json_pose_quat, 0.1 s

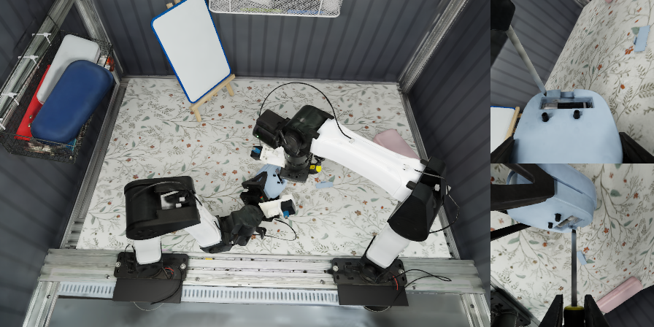R 224 -90 191, 24 -17 -96, 93 -24 27, 17. L 213 -23 103, 87 -46 -18, -40 -44 -80, 88. Camera -169 45 885, 51 0 -86, 3 -100 1
{"right": {"position": [0.224, -0.090, 0.191], "rotation": [0.140, 0.785, 0.602, 0.044], "gripper": 0.017}, "left": {"position": [0.213, -0.023, 0.103], "rotation": [0.150, -0.578, 0.507, -0.621], "gripper": 0.088}}

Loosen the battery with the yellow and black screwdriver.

{"right": {"position": [0.230, -0.081, 0.187], "rotation": [0.136, 0.787, 0.600, 0.052], "gripper": 0.000}, "left": {"position": [0.213, -0.023, 0.104], "rotation": [0.149, -0.578, 0.507, -0.621], "gripper": 0.047}}
